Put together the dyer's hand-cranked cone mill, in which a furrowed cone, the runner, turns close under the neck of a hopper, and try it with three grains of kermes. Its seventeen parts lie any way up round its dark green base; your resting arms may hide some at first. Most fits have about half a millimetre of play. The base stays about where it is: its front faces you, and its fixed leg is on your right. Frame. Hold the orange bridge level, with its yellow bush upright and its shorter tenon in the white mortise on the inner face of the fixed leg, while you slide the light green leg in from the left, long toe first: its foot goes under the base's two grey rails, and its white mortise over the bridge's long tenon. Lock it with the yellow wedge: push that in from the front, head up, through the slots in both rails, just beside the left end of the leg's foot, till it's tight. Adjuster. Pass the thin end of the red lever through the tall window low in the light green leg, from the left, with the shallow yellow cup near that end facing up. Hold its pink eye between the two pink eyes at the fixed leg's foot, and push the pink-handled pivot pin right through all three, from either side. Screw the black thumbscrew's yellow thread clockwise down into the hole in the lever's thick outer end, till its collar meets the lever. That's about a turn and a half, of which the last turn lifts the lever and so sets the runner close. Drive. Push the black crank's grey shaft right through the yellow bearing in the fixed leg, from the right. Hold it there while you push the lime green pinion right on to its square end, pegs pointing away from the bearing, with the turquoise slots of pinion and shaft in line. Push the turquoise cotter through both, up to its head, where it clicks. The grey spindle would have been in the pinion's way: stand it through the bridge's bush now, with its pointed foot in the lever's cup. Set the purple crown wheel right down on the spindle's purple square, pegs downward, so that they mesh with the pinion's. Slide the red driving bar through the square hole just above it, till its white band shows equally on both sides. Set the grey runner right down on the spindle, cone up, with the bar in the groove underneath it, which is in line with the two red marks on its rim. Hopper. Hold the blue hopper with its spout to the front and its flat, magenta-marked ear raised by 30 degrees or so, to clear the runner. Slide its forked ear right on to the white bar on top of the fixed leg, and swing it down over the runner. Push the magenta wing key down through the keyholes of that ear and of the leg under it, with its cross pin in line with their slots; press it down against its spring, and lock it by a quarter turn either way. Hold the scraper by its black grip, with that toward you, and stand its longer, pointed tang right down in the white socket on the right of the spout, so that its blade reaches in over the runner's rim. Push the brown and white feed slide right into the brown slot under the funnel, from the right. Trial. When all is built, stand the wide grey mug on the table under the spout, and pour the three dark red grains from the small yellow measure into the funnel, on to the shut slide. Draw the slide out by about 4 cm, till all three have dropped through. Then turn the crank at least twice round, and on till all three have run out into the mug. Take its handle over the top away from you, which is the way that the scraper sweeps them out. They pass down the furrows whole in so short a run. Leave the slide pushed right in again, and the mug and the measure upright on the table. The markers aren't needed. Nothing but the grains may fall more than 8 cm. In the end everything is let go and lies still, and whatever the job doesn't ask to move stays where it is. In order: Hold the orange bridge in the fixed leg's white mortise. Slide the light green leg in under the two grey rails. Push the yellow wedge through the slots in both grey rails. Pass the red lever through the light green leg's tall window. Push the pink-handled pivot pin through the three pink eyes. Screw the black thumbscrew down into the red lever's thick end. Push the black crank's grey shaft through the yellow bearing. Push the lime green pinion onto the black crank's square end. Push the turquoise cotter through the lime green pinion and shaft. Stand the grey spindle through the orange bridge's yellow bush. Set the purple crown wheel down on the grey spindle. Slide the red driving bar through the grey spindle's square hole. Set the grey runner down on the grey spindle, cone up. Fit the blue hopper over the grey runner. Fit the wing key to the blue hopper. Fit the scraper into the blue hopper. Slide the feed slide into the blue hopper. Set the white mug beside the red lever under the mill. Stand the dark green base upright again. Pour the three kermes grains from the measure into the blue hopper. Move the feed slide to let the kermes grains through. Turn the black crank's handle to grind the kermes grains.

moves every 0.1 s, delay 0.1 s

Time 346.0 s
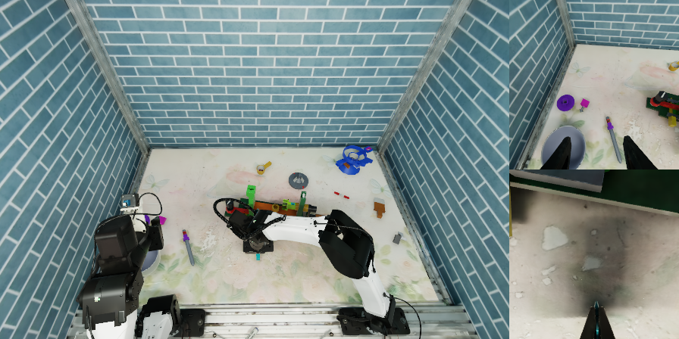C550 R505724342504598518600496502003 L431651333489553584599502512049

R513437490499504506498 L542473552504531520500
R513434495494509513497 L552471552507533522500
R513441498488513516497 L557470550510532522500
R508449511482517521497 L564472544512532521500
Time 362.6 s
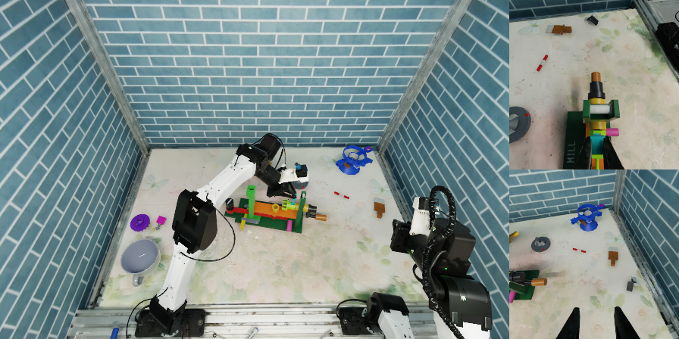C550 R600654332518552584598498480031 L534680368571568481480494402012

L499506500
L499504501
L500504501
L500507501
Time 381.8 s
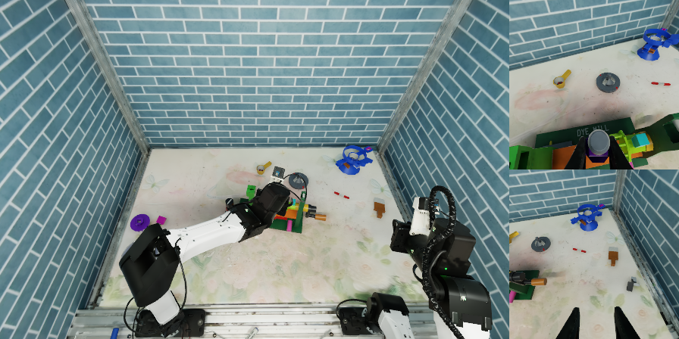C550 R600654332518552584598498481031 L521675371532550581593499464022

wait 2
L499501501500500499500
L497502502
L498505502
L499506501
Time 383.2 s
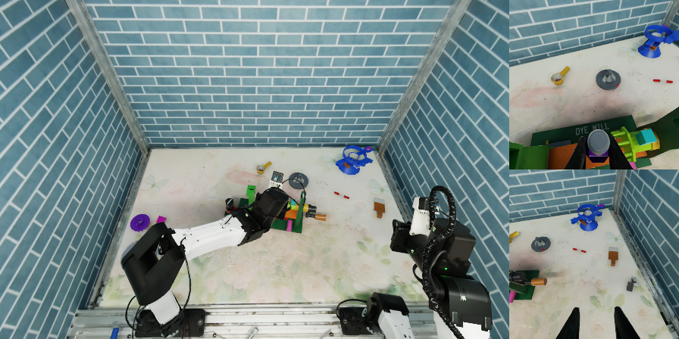C550 R600654332518552584598498481031 L520680371533549581593498464022

L500510501
L500510501
L500510501
L500510501
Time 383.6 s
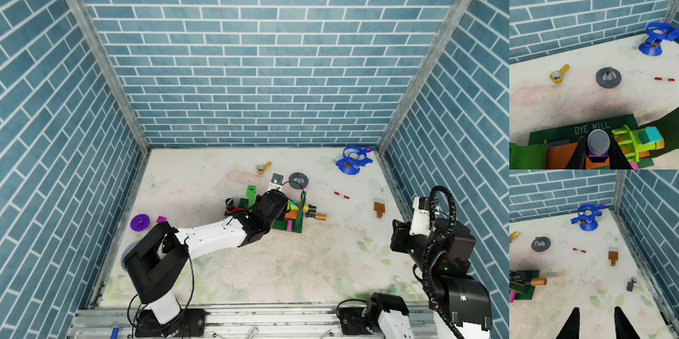C550 R600654332518552584598498481031 L520683371533549581593498464022

L500511501
L500511501
L500510501
L500512501
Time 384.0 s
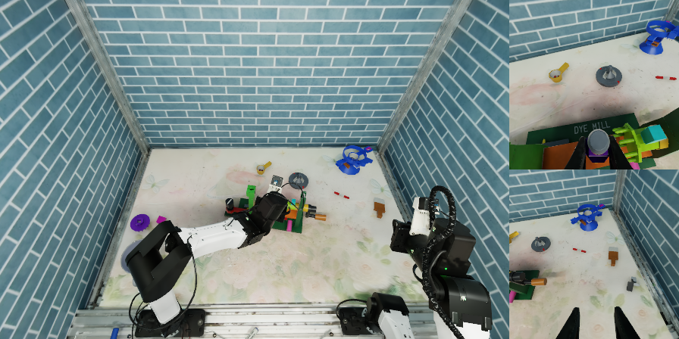C550 R600654332518552584598498481031 L520685371533548581593498464022

L500515501
L499514501
L499512500
L499511500
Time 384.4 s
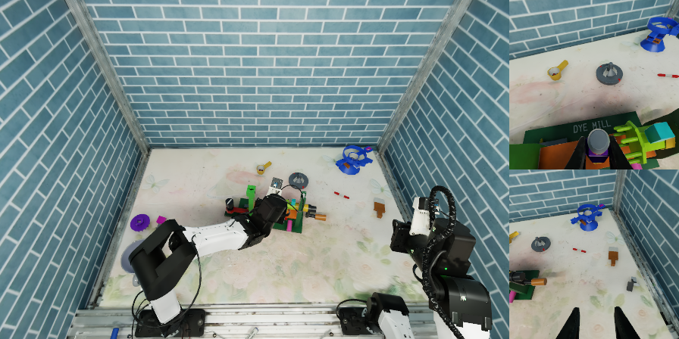C550 R600654332518552584598498481031 L520688371533548581593498464022

L500512500
L500515500
L499514500
L499511500
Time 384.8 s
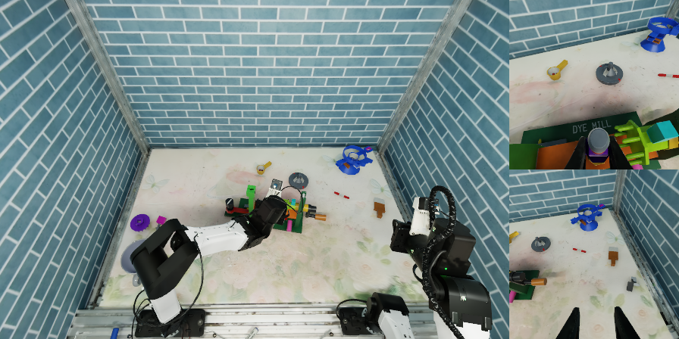C550 R600654332518552584598498481031 L521689372533547582593498464022

L499509500
L499508499
L499508499
L499508499
L499507499
L500507499
L500507498
L500506498
L500506498
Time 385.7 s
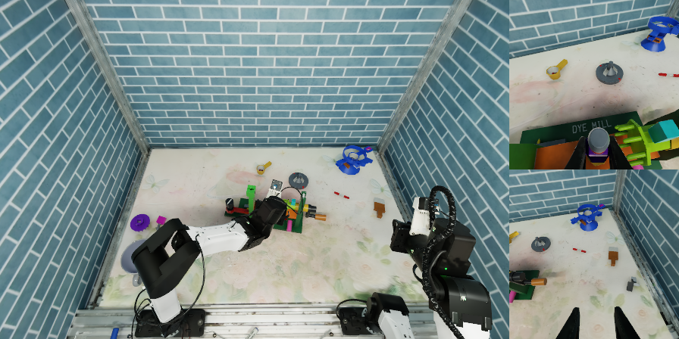C550 R600654332518552584598498481031 L521690372533547582593498464022

L500506499
L500506499
L500500500500500500500
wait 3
L500500500500500500514
L500500500500500500511
L500498500500500500506
L500491501
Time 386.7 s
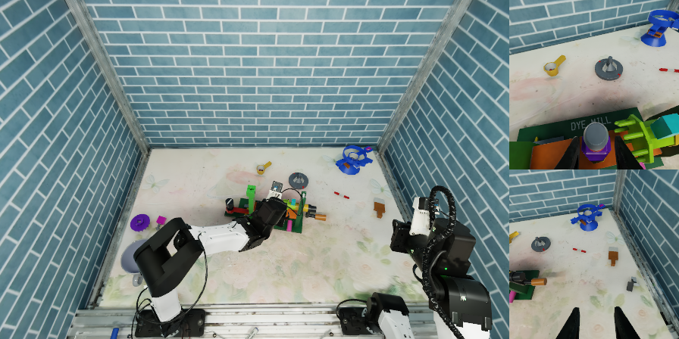C550 R600654332518552584598498481031 L521693371533549580593498463033

L500489502502499498500
L500489502502499498500
L500489502502499498500
L500489502502499498500
L500489502502499498500
L500490502
L500491502
L500493502
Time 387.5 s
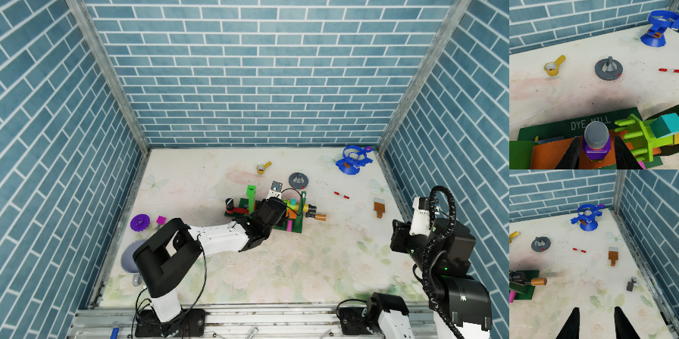C550 R600654332518552584598498481031 L521692371533549581593498463033

L501496502
L501497501
L500498501
hold
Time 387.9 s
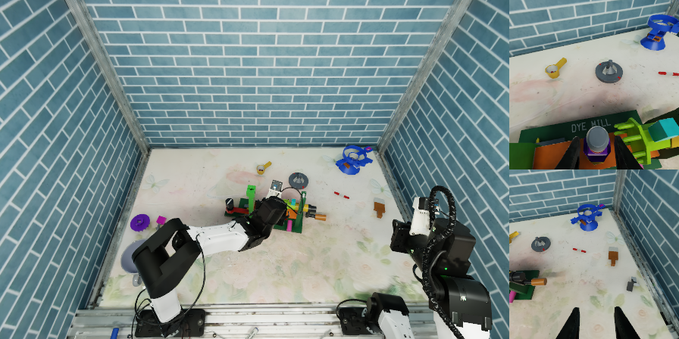C550 R600654332518552584598498481031 L521691371533548581593497463033

hold
L500498499
L500497497
L498494491
L496493486
L490493477
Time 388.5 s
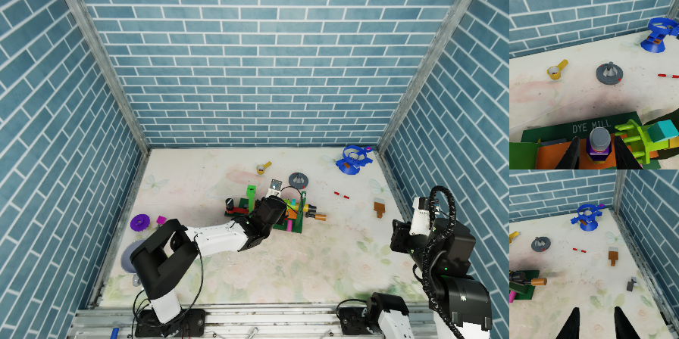C550 R600654332518552584598498481031 L520689371533547582593497464033

L487498468498499502500
L471510469495495503500
L458518475493491504500
L438527487490484504500
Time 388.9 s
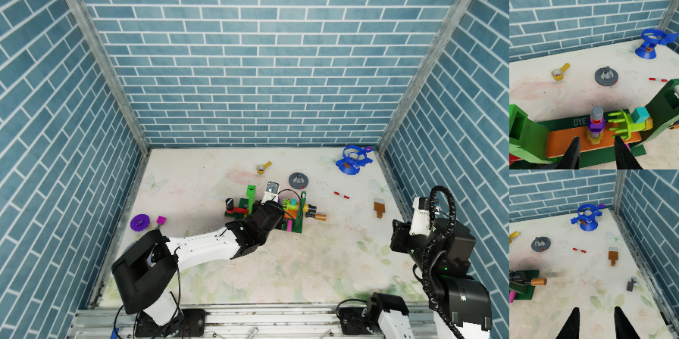C550 R600654332518552584598498481031 L518682365534544583593494465033

L427532495487480504500
L415536500486476503540
L411539499485474502540
L412540496483473501540
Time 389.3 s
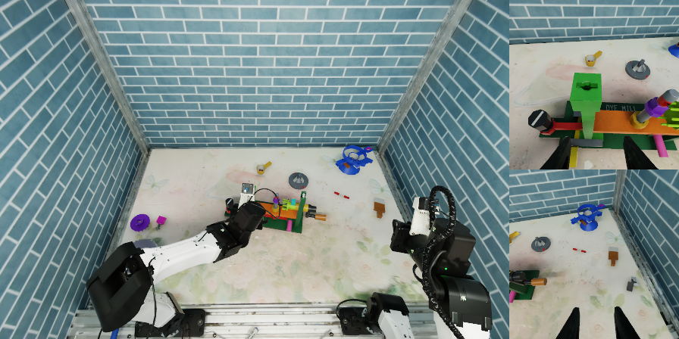C550 R600654332518552584598498481031 L495685364517551584599491486061

L415539496483471500523
L418537502482468499515
L420538506480466498500
L420536511479463497500
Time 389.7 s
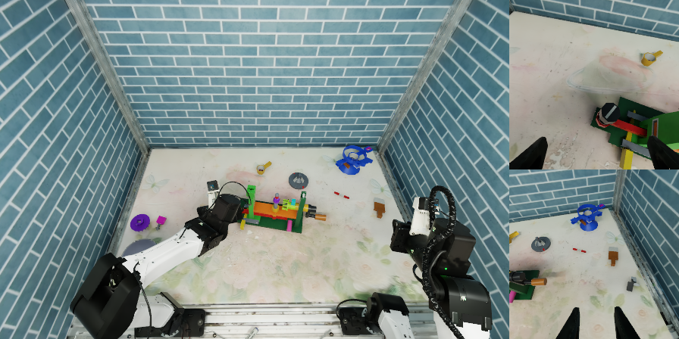C550 R600654332518552584598498481031 L468690368491560579597487521094

L422533514480462495500
L422532509481462493500
L422534501481462492500
L422535492481462491500
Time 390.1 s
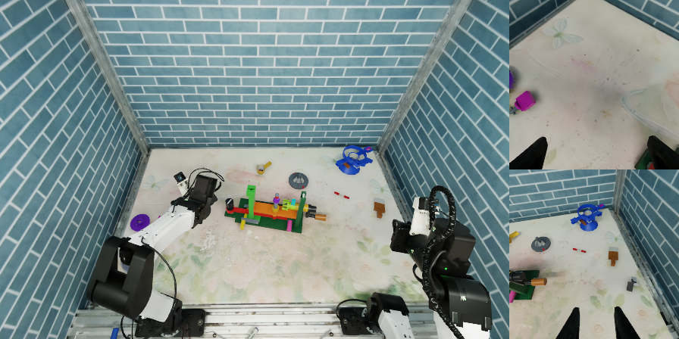C550 R600654332518552584598498481031 L442695376464571561578487561094

L423535486481462490500
L425537477482463489500
L428538471483463489500
L441539464484470490500
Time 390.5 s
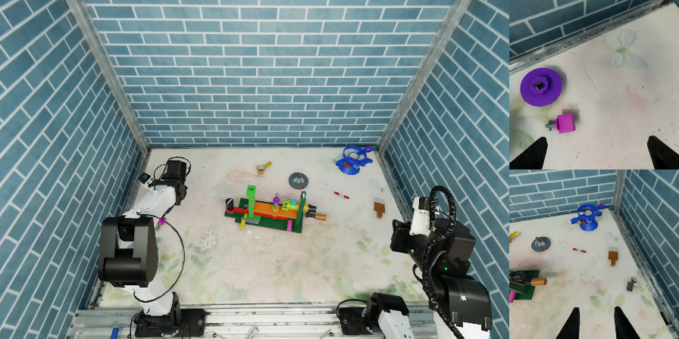C550 R600654332518552584598498481031 L414699378450579535544488589094

L452540462486475491500
L472536465488485492500
L485532472489492494500
L497526480491497495500
